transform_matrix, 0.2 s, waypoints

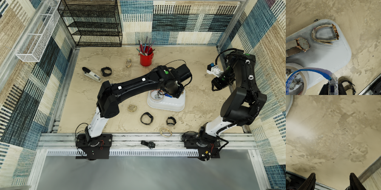R 265 -391 154, 3 3 -100, 50 -87 -1, 46. L 221 -145 172, 22 -34 -92, -62 -77 14, 13. Camera -180 25 892, 47 0 -88, 0 -100 0
right matrix: 0.868 0.496 0.031 0.265 0.495 -0.868 0.032 -0.391 0.043 -0.013 -0.999 0.154; gripper: 0.046
left matrix: 0.754 -0.621 0.215 0.221 -0.538 -0.771 -0.341 -0.145 0.378 0.141 -0.915 0.172; gripper: 0.013

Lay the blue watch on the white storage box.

right gripper: 0.047
left matrix: 0.784 -0.571 0.242 0.225 -0.498 -0.812 -0.304 -0.155 0.370 0.117 -0.921 0.167; gripper: 0.000
